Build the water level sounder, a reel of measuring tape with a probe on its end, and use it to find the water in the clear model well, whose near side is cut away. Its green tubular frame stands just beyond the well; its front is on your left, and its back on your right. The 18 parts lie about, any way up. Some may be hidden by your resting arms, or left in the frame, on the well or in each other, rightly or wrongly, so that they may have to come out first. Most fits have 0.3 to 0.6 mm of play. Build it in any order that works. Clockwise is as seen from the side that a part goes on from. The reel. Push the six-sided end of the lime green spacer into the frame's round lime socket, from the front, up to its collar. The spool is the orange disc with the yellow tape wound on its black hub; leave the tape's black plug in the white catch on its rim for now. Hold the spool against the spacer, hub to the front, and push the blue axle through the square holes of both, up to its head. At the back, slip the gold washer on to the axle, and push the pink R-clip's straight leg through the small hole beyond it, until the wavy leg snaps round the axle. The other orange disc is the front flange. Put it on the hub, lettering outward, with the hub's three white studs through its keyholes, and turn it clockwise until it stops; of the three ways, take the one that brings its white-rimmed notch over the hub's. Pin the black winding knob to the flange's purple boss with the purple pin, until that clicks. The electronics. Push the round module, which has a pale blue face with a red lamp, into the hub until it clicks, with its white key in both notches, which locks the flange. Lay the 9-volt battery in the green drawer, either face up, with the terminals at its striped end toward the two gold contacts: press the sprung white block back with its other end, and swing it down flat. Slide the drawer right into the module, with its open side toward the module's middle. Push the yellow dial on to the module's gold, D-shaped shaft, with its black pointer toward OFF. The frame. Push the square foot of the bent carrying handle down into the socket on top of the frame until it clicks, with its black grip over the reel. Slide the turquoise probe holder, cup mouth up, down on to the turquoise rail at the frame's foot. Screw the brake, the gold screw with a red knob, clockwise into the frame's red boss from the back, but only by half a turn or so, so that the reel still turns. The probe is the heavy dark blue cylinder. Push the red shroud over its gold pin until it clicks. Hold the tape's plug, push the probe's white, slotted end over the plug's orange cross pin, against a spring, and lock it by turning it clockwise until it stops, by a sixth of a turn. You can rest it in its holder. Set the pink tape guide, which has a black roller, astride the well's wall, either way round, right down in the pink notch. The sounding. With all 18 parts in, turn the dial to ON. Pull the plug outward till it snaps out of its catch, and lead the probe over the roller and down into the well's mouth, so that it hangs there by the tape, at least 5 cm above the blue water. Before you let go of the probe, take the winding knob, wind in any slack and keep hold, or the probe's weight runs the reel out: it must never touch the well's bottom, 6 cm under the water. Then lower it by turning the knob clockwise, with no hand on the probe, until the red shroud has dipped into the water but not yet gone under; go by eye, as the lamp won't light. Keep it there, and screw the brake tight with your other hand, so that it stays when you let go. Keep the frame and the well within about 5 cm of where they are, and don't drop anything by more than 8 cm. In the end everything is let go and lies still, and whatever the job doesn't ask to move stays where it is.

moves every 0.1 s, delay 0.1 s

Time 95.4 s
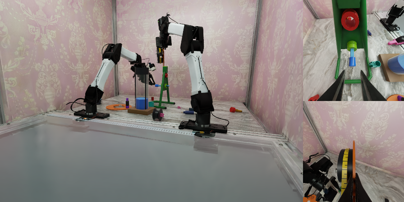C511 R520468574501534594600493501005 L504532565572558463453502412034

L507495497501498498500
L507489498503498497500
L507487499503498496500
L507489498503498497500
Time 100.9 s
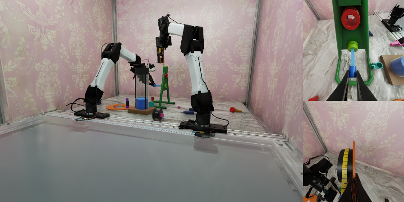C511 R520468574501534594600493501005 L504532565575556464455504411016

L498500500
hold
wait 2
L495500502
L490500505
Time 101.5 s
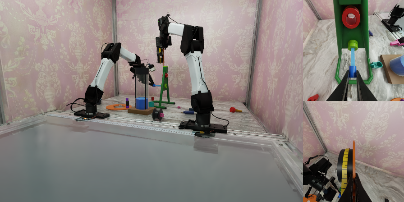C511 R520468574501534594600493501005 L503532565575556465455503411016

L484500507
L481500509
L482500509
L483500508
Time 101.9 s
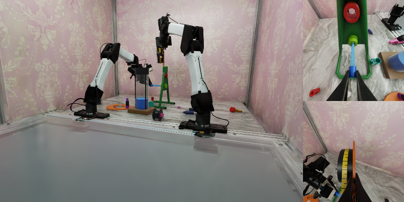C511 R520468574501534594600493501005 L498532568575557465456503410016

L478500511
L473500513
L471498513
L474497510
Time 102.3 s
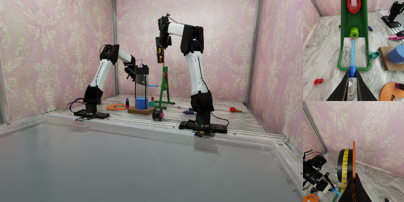C511 R520468574501534594600493501005 L490533573575557466457503410016

L479496505
L484496502498502499490
L487496500498502499490
L490496500
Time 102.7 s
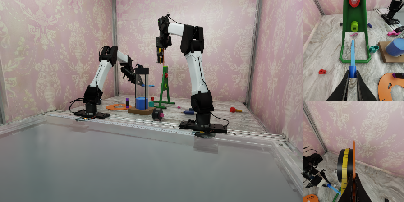C511 R520468574501534594600493501005 L483533577575557466456504410016

L492497499
L493497499
L493497500
L493497501
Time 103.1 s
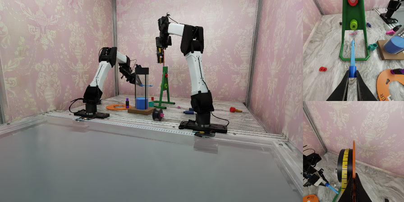C511 R520468574501534594600493501005 L480533578575557466456504410016

L494497501
L497497499
L499497497
L501497496
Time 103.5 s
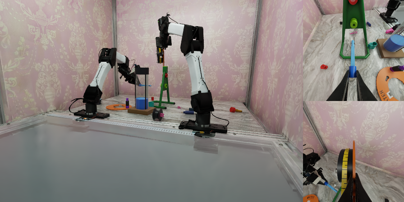C511 R520468574501534594600493501005 L477533579575557466455505411016

L501497497
L501497497
L501497497
L502498498
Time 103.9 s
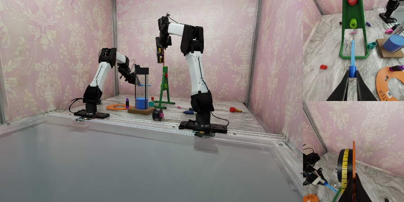C511 R520468574501534594600493501005 L477533579574557465455504411016

L502498498
L502498499
L502498499
L501499499
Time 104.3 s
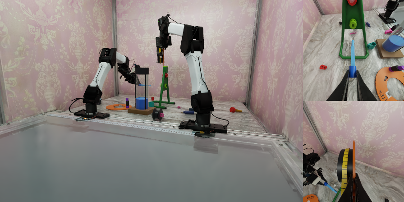C511 R520468574501534594600493501005 L477533579574557465455504411016

L501499498
L501499498
L501499498
L501499498
L501499498
L500499498
hold
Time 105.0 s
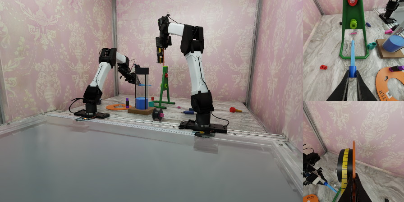C511 R520468574501534594600493501005 L477533579575557465455504411016

hold
L500500498
L500500498
R491505494497498503496
R482510489495497507496
R471516474490498512496
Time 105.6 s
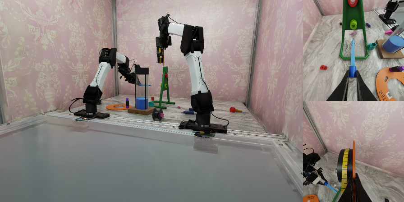C511 R519468574501534594600493502005 L478533579575556465455504411016

R463521459485498517496
R477527444481509517496
R498529435478520515496
R516542450479528508496
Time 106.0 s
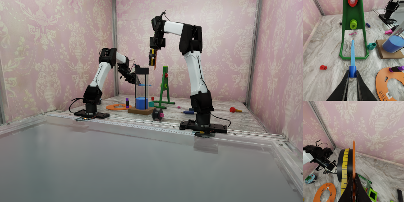C511 R507473563493544589600508504005 L478533579575556465455504411016

R525555469480532501496
R522563488483529497496
R518569499485526494496
R509573505486520492496
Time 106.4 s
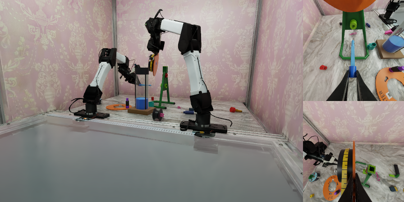C511 R508483554508557581597515480005 L478533579575556465455504411016

R506573505486517492496
R504571502486514491496
R503568501487512491496
R505568498487511490496
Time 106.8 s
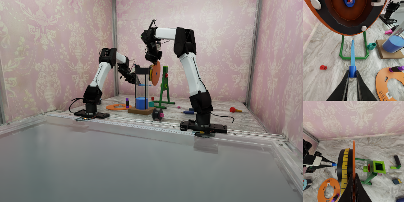C511 R507499557518565574594512467005 L478533579575556465455504411016

R506569496487511489496
R517555491489509489496
R526550486489507489496 L501496499
R526545484488504488496 L502494498498499498490
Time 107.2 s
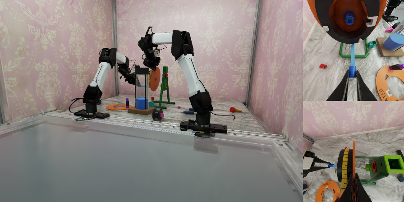C511 R505508559522566572591513460005 L477534579573559465455504411016

R524534482488503488496 L503493497497499497490
R523529482487502487496 L503492497497499497490
R522528483486502487496 L503492497497499497490
R522529483486502487496 L502492497497499498490
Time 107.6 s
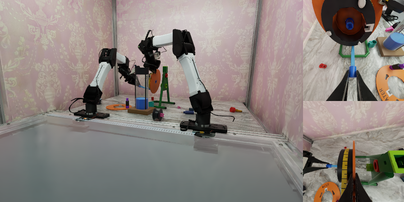C511 R506511558522566572590515460005 L477535579573559465454504411016

R521529483486502487496 L502493497498499498490
R521528483486502487496 L502493497498499498490
R519527483486502488496 L502494497498499498490
R513522484488501490496 L500495497
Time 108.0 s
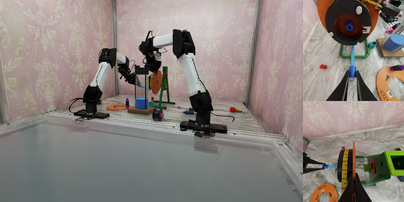C511 R509514557526567569590509457005 L478533579576555465456504410016

R504510491494500494496 L495502498500501504490
R499500498 L493506498502502507490
R498495501 L493507498502502507490
R498494503 L493508498502502507490
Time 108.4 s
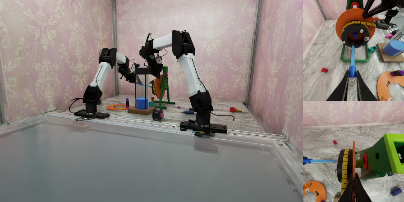C511 R513520553532572562590498457005 L479531579578551465457504410016

R499494503 L493507498502502507490
R499494503 L494506498501502506490
R499494503 L496504499501501504490
R498495503 L497501499
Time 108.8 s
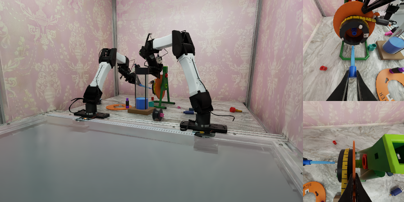C511 R513520553532572562590497456005 L478533579576555465456503410016

R498495503
R497495503
R497496502 L501498499
R498498501
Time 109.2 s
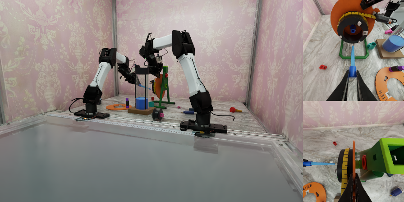C511 R513518554532571563590498456005 L477533579574557465455503411016

hold
hold
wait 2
L506501496
L512502493500501500490
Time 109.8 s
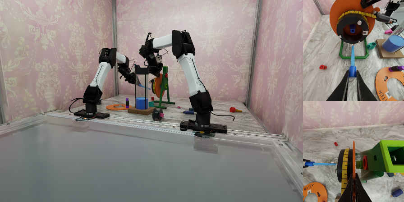C511 R512518554532570564590499456005 L477533579574557465455503411016

L517502492
L521504494
L519505498503501499490
L517507504505500498490
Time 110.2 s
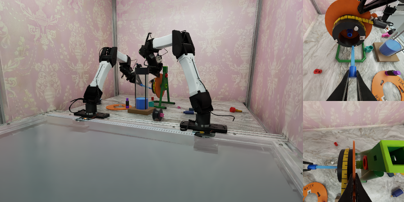C511 R512518554532570564590499456005 L481532574573557461454497411016

L514507509507499497490
L514507510508499496490
L515507513510500495490
L517507514512500494490
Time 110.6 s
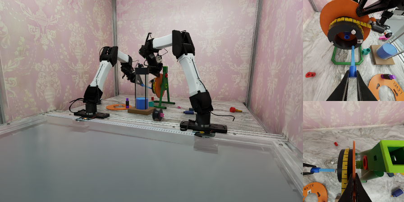C511 R512518554532570564590499456005 L483531570571556458455491411016

L518507516513500494490
L517507518514500493490
L515507520514500493490
L514508521514500493490
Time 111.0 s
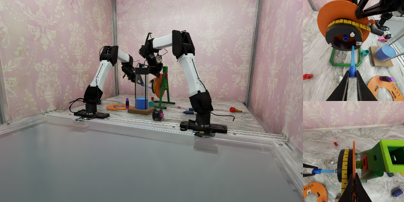C511 R512518554532570563590499456005 L484531569571557457455489411016

L513508521514500493490
L513508521515501493490
L513508521515501493490
L512507521515501493490
